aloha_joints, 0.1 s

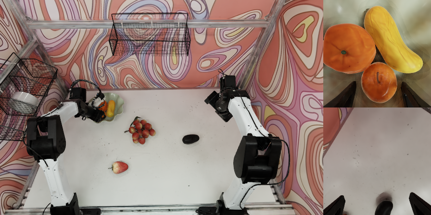R joints -2 100 88 -49 0 45, 437 -325 179, 48 -2 -88, -65 -68 -34, 95. L joints 4 122 90 -30 15 33, 512 301 50, 45 -21 -87, -51 -86 -6, 69. Camera -114 -57 883, 63 0 -78, -1 -100 -1
[0.072, 2.137, 1.565, -0.520, 0.255, 0.580, 0.72, -0.035, 1.751, 1.540, -0.851, 0.001, 0.781, 0.99]

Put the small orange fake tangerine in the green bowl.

[0.069, 2.109, 1.632, -0.618, 0.254, 0.577, 0.73, -0.035, 1.751, 1.540, -0.851, 0.001, 0.781, 0.99]
